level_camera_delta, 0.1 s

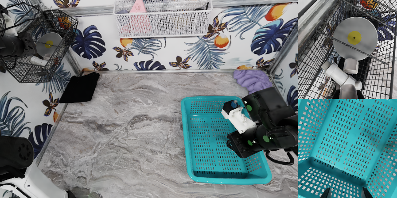R 224 504 210, -12 94 31, 93 0 36, 36. L -450 295 495, -26 56 78, 95 1 31, 15. Camera 692, -7 78 62, 100 9 0

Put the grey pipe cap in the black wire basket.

R500500500500500500501 L492510518503501500485
